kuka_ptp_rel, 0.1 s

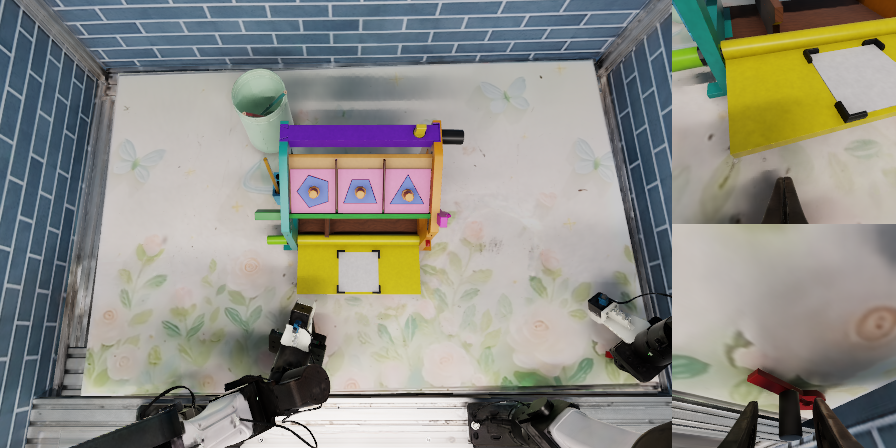R joints -50 90 45 -47 15 -85, 115 -513 25, -22 -15 -96, 56 -83 0, 39. L joints -70 93 13 36 -44 -34, 205 86 27, 83 -25 -50, -28 -96 0, 0. Camera 154 18 868, 26 2 -97, -1 -100 -2

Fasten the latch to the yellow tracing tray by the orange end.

R: GRIP(34.7)
